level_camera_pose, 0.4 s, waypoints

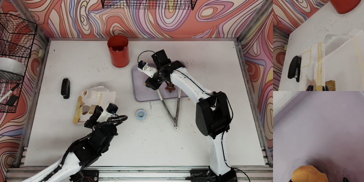R 70 877 424, -35 92 19, 56 4 83, 53. L -166 762 244, -18 35 92, 76 64 -9, 12. Camera 906, 0 92 39, 100 0 0
R518719356465592519556504583053 L459691311482535592576564491012

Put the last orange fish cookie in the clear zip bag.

R517712359463589525557501582049 L458690311482536592576565490000
